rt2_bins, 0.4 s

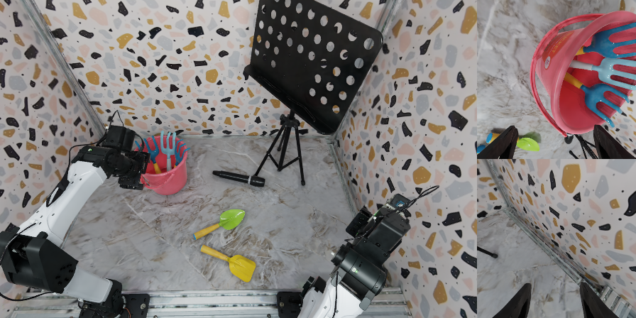R 142 -442 300, 63 -62 -48, -70 -71 0, 50. L 363 241 217, 47 -8 -88, 86 -15 48, 76. Camera -134 -67 881, 64 -2 -76, -1 -100 1

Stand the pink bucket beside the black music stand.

0 128 128 128 128 128 128 115 141 127 107 128 128 128 115
